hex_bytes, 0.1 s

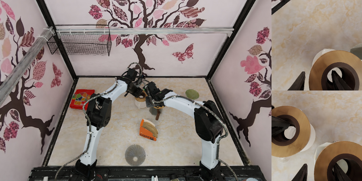R 111 774 562, -2 84 54, 99 -4 10, 46. L 15 786 652, 37 85 38, 73 -1 -69, 45. Camera 885, 0 76 65, 100 0 0

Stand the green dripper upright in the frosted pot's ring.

83F8627947FA80C8338477D883378D7CF7E8810843
